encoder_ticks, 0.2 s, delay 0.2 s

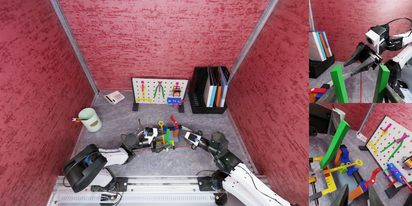R joints 30 36 21 0 -22 -34, 216 -115 210, 60 76 -23, 76 -45 48, 30. L joints -44 81 20 73 39 -11, 177 -14 232, 11 -98 15, -99 -10 5, 70. Camera -111 64 879, 63 -2 -77, -1 -100 2
2384,2452,2287,2052,1794,1656,30,1549,2971,2271,2884,2489,1920,70

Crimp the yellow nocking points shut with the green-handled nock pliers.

2389,2519,2240,2389,1816,1565,30,1561,2908,2348,2713,2486,1835,68
